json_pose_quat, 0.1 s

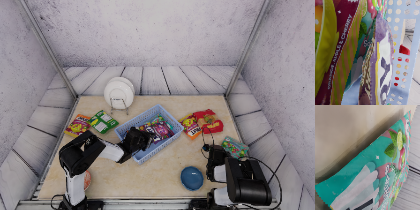R 243 -431 29, 52 -66 -54, 35 -42 84, 46. L 359 -25 62, 64 -63 -44, 31 -31 90, 20. Camera -134 -54 893, 66 0 -75, -1 -100 -1
{"right": {"position": [0.243, -0.431, 0.029], "rotation": [0.452, 0.828, 0.295, 0.154], "gripper": 0.046}, "left": {"position": [0.359, -0.025, 0.062], "rotation": [0.489, 0.784, 0.325, 0.203], "gripper": 0.020}}

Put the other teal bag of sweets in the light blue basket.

{"right": {"position": [0.245, -0.429, 0.026], "rotation": [0.446, 0.826, 0.309, 0.154]}, "left": {"rotation": [0.490, 0.783, 0.325, 0.203], "gripper": 0.000}}
